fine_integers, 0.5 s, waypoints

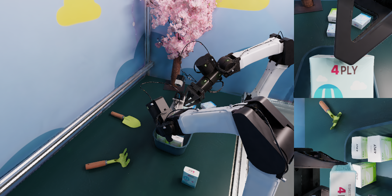R 302 -29 193, 45 65 -61, -2 -68 -73, 50. L 308 19 157, 1 -91 -42, -100 -1 1, 44. Camera 157 611 651, 38 -74 -56, -89 -46 0
30212,-2874,19342,-22729,2535,-5284,5013,30776,1945,15693,15345,-15007,9719,4382

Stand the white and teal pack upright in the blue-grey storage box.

31046,-1457,18352,-22660,2539,-5344,5048,30780,1951,15692,15346,-15006,9720,4184
